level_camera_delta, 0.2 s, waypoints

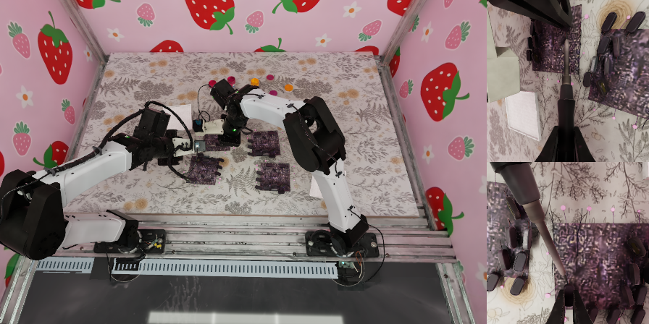R -81 804 493, -34 94 0, -1 0 100, 9. L -206 756 451, 28 82 50, 4 51 -86, 15. Camera 832, -2 89 46, 100 2 0

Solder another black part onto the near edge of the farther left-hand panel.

R503513497499500499491 L499509497500499501485
